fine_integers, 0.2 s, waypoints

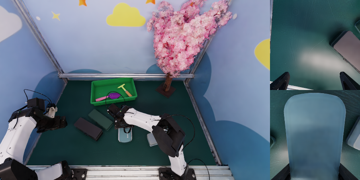R 278 -1 49, 25 1 -97, 9 -100 1, 75. L 232 393 135, 24 5 -97, 24 -97 1, 91. Camera -58 -57 808, 65 -2 -76, -1 -100 1
27799,-63,4888,31118,1379,3880,7514,23219,39278,13539,-30701,-3797,-3814,9109

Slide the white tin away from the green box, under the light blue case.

27749,-37,4016,31140,1371,3886,9164,24816,35893,13541,-30240,-5489,-3782,9180
